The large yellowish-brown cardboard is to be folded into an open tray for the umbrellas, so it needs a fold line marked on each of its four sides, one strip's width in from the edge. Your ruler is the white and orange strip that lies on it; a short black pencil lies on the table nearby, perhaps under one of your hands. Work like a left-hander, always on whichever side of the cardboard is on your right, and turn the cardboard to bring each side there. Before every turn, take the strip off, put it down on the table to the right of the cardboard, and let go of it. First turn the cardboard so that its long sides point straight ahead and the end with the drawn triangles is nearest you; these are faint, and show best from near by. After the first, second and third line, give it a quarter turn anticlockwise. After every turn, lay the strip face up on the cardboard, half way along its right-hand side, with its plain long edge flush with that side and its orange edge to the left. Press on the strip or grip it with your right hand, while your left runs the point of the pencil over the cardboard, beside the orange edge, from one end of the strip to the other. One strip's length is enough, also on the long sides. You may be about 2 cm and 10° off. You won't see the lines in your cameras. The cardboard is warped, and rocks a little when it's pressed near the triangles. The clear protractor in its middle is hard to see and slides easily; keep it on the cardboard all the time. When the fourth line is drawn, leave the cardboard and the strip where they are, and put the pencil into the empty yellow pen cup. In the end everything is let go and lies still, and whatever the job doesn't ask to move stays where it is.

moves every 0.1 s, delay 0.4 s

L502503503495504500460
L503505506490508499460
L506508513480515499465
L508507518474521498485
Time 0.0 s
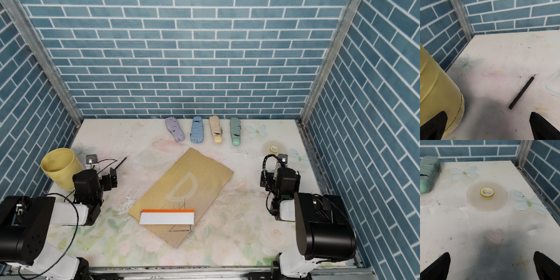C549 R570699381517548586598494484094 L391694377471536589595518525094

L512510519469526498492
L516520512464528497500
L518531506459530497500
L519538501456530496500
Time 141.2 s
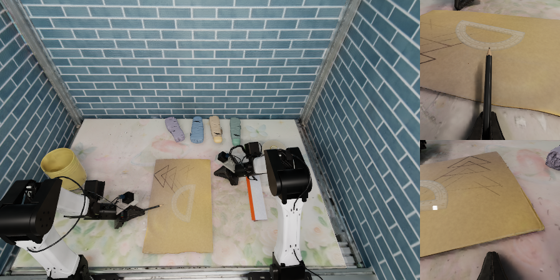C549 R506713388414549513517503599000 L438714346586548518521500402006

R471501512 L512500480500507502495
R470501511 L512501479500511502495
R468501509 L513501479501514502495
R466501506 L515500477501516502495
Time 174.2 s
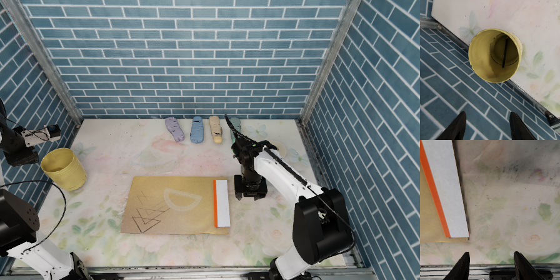C549 R533689347498600498600502499049 L358651366487593534551536422050

hold
hold
hold
hold
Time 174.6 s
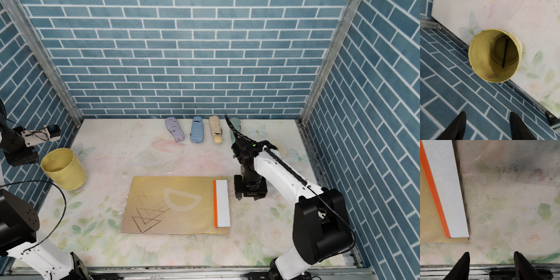C549 R533689347498600498600502499049 L358651366487593534551536422050

done
